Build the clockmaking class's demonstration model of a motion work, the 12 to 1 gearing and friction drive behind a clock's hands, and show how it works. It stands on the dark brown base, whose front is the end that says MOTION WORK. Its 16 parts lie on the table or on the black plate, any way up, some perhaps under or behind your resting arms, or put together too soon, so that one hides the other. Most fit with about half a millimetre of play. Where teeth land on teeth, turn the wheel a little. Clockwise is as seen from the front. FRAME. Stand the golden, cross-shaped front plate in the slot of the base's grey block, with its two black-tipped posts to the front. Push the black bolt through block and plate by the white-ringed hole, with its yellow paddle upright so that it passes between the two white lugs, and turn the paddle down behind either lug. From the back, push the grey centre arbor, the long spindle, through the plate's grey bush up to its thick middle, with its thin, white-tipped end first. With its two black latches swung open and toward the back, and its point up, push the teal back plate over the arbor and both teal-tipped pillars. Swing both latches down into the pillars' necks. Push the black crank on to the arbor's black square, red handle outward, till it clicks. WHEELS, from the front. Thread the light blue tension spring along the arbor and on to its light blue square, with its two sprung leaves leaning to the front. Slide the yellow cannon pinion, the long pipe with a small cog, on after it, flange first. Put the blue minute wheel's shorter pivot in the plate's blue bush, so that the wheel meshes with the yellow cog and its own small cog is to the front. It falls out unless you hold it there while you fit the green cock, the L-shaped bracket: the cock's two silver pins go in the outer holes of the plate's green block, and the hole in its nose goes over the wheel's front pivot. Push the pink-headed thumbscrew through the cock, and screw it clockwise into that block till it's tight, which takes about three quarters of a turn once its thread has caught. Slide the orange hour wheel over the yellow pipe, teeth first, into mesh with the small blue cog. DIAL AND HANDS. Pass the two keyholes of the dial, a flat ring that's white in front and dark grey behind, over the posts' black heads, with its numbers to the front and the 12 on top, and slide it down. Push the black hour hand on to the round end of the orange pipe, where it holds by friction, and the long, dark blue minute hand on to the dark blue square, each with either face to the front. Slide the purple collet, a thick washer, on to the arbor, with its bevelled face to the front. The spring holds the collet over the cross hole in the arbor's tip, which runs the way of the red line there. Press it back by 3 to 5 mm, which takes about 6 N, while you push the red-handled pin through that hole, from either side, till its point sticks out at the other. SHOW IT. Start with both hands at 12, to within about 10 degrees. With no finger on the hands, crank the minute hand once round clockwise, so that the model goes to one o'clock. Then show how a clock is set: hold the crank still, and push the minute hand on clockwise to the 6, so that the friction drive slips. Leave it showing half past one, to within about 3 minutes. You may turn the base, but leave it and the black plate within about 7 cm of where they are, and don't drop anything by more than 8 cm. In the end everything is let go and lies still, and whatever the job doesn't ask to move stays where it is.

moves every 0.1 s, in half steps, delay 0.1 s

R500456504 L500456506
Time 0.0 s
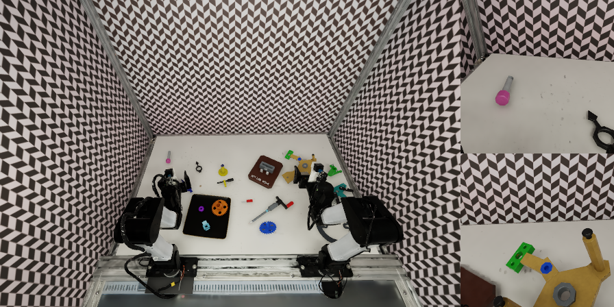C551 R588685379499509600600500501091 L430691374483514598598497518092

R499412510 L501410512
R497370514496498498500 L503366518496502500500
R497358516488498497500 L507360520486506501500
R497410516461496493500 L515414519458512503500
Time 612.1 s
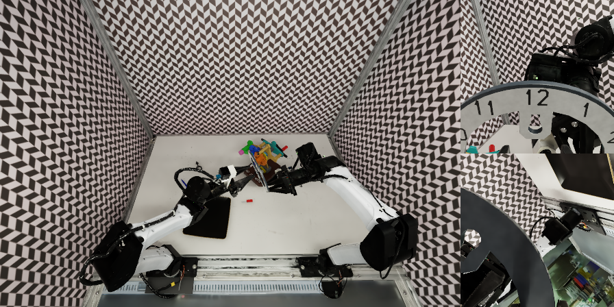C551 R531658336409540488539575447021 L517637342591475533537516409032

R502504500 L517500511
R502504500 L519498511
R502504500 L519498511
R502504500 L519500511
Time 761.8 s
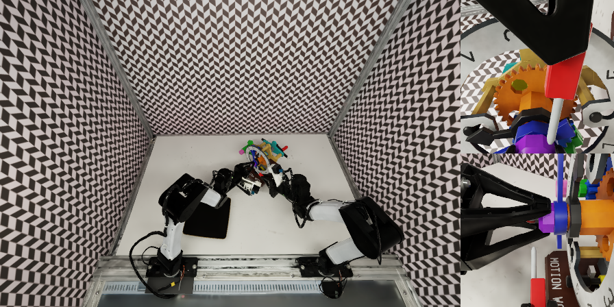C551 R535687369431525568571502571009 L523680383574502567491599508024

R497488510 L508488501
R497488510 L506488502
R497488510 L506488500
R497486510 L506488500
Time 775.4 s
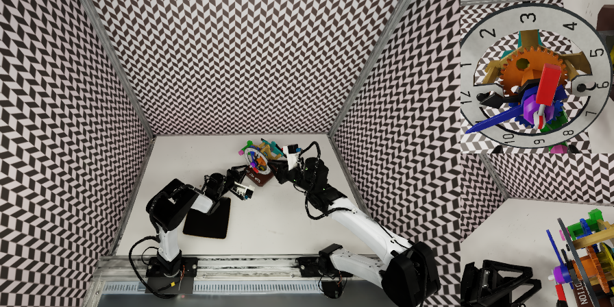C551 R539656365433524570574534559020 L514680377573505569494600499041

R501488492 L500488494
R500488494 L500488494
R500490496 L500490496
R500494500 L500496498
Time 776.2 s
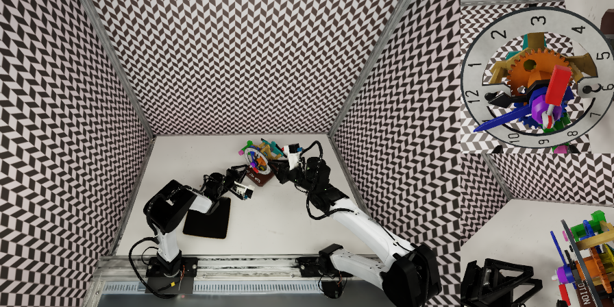C551 R539654365432524569573534560020 L514679376573505568496600498041

hold
R507494516484504505516 L492490497485498493460
R516488531469508508516 L483480491471498484460
R523492548457512511509 L477470486458496479481
R526514554449512512500 L475468482452496475500
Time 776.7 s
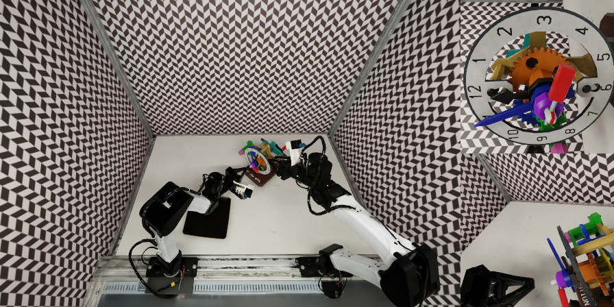C551 R541648369434525571573541554036 L512675375573507568501599489000

R526546554441512512500 L474484478446496474500
R528560554437512512500 L472498476440494476500
R532562554439512514500 L472508472438494476500
R536560554441512514500 L470506470438492476500
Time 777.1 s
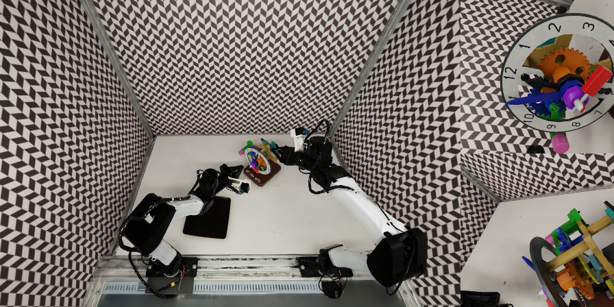C551 R547652380438539568574558535036 L508669371572512568516593467000

R538562551443512516500 L478514477455494483500
R540564549443512518500 L489520489469496492500
R541568545443512520500 L498528496480498499500
R543566543443514520500 L500524500488500501500
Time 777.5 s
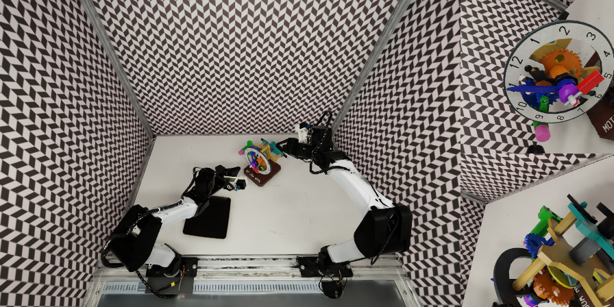C551 R555658390440550562570570512036 L505669368572518567524585452000

R545566539445514522500 L500516500494500500500
R547566537446514524500 L500510502
R550568531446516524500 L500510502
R550570529446516526500 L502506502
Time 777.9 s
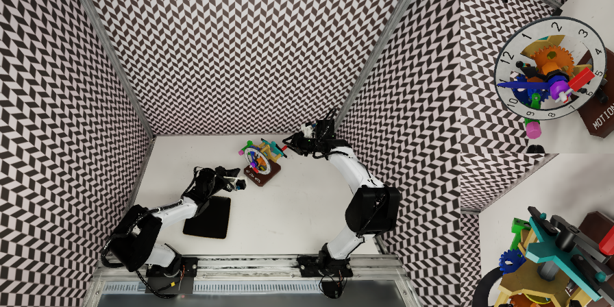C551 R563664398440557557564576491036 L505670368572519567524583450000

R531556512459510519500 L502506502
R523554506463508519500
R518548505465508518500
R521546513469508518500
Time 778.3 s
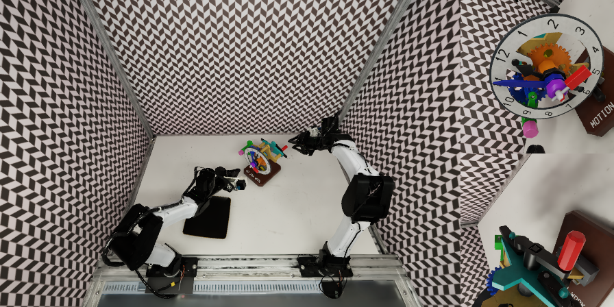C551 R570670402439561551554579471036 L505671368572520567524583450000

R517546509471506516500
R508548505477504512500
R494544502481502509500
R486540503484500507500
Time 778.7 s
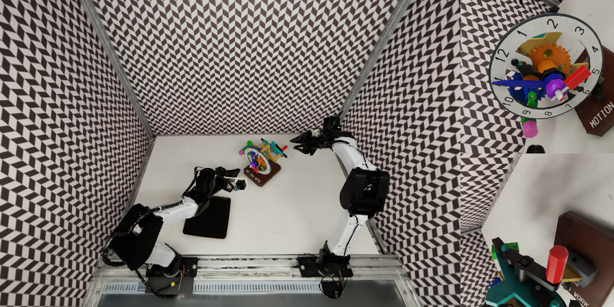C551 R574673404438562548549579462036 L505671368572520567524583450000

R488538507486500507500 L500496500
R489538509488500505500
R487538509490498505500
R485538509490498505500
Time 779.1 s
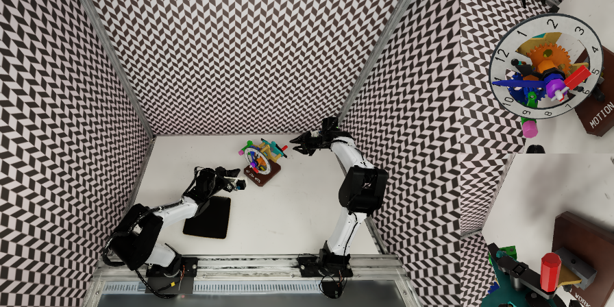C551 R574676405438563547546578458036 L505671368572520567524583450000

R485532509494498504500
R484528507494498504500
R484524503496496502500
R484524501496496502500
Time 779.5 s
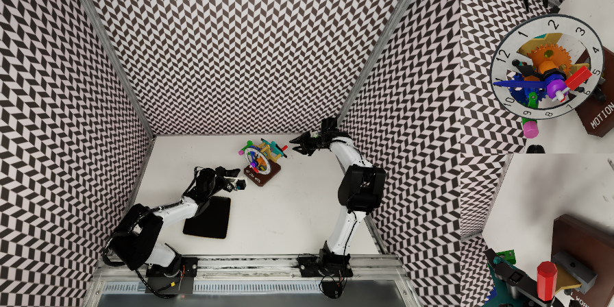C551 R574677406438562547545578456036 L505671368572520567524583450000

R484524499494494502500
R484524499494494502500
R486524499494496502500
R492516497
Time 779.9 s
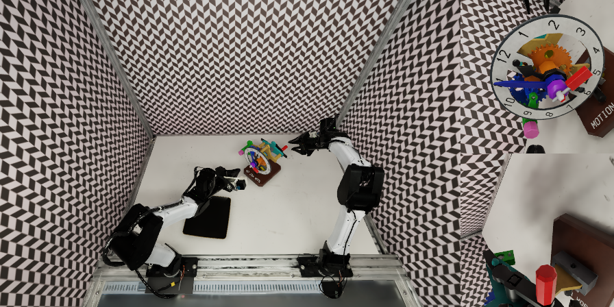C551 R572680407437563545545577455036 L505671368572520567524583450000

R498504496
hold
hold
hold
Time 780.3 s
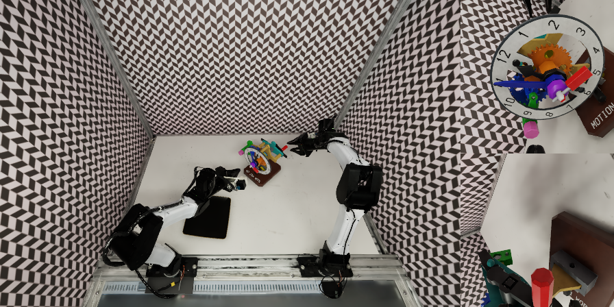C551 R572680407436563545545578455036 L505671368572520567524583450000

R494508506
R487514511502500498500
R483518517
R485518515
R491522513
R495522510
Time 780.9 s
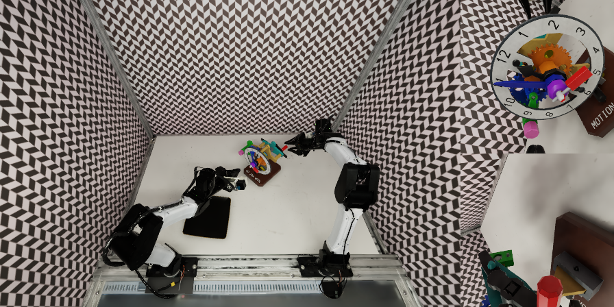C551 R568681408435562544545578457036 L505671368572520567524583450000

R495522508
R490526507
R490530507496504498500
R494530506494504496500
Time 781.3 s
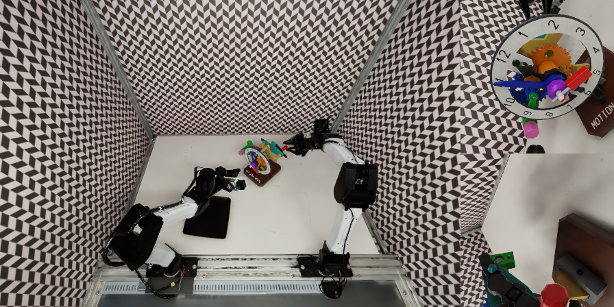C551 R567682409434561545545579458036 L505671368572520567524583450000

R500526506494504496500
R502520504496504496500
R504514504498504496500
R504512504498504496500
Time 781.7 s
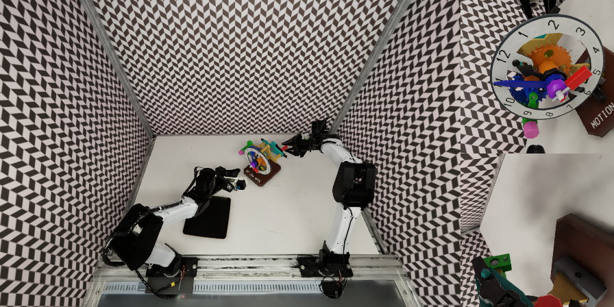C551 R566684409434561544545579457036 L505671368572520567524583450000

R504512504498504496500
R504510504
R502510502
R502508502
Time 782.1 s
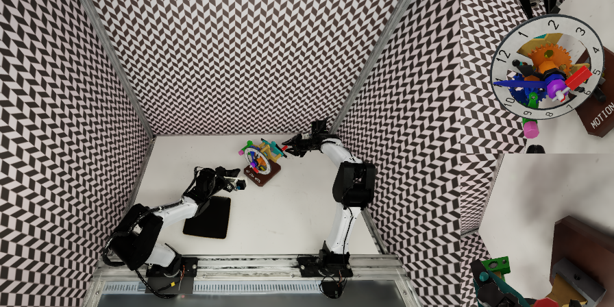C551 R566685409436562544545578456036 L505671368572520567524583450000

R500504500
hold
hold
hold
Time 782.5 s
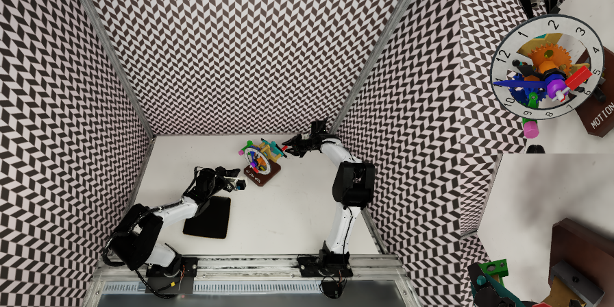C551 R567685410436563545546577456036 L505671368572520567524583450000

R500502498500500500464
R500500498500500500464
R500500500500500500485
R500498500500500500485
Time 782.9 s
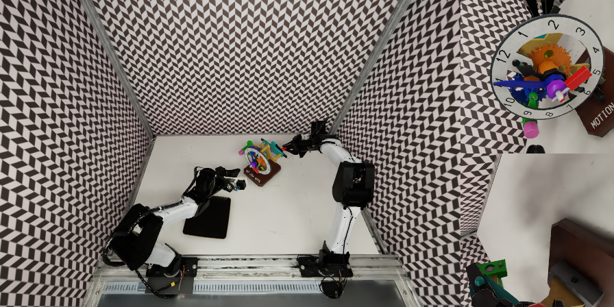C551 R567686410436563545546577456016 L505671368572520567524583450000

R500498500500500500485
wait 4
R500502502
R498508506
R498508506
R497514508
R497514508
R496512506
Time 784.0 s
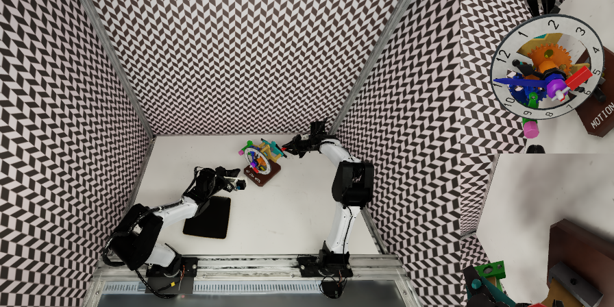C551 R566687410436563544545577455016 L505671368572520567524583450000

R498510506
R498508504
R498506504
R500506504
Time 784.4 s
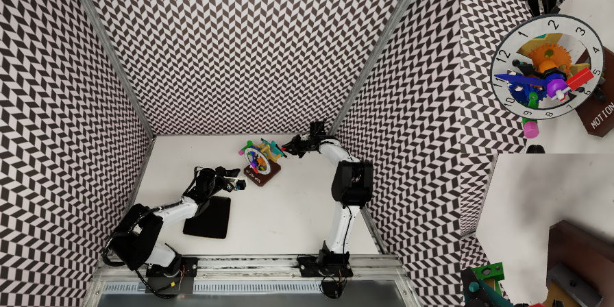C551 R566688410436563544545577455016 L505671368572520567524583450000

R500506504
R500506504
R500504504
hold
